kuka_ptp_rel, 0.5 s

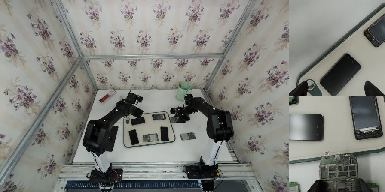R joints 2 111 79 -57 -29 -86, 353 -205 74, 0 48 -88, 100 -2 -1, 50. L joints -24 104 80 -37 6 10, 400 108 125, 40 -28 -87, -58 -82 0, 78. Camera -123 60 899, 67 -2 -75, -4 -100 -1

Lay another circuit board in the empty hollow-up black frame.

R: PTP_REL {A1 6.37, A2 7.29, A3 9.70, A4 -0.37, A5 0.04, A6 3.84}
R: GRIP(44.8)
